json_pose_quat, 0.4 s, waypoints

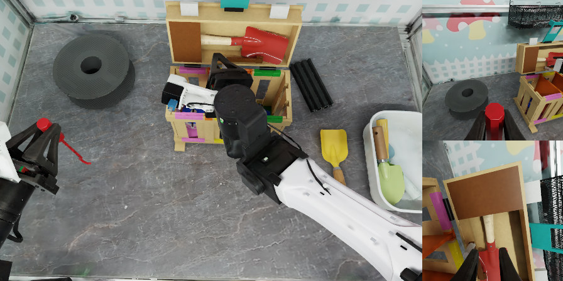R 447 3 241, 95 24 -21, 26 -21 94, 26. L 286 274 286, 96 -25 -13, -25 -97 0, 18. Camera 122 1 729, 33 2 -94, 3 -100 -1
{"right": {"position": [0.447, 0.003, 0.241], "rotation": [0.315, 0.555, 0.545, 0.543], "gripper": 0.026}, "left": {"position": [0.286, 0.274, 0.286], "rotation": [0.083, 0.747, -0.093, 0.653], "gripper": 0.018}}

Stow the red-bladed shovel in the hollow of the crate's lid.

{"right": {"position": [0.446, -0.005, 0.228], "rotation": [0.223, 0.674, 0.414, 0.570]}, "left": {"gripper": 0.000}}
